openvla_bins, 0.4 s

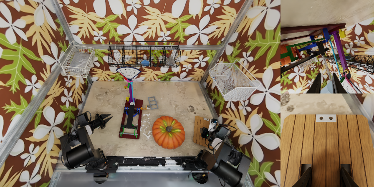R 498 286 881, 23 1 97, 93 28 -22, 48. L -220 167 853, 71 -32 63, -58 -77 26, 19. Camera 881, 0 -63 -78

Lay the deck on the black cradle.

126 112 108 128 128 128 13 128 128 128 128 128 128 55
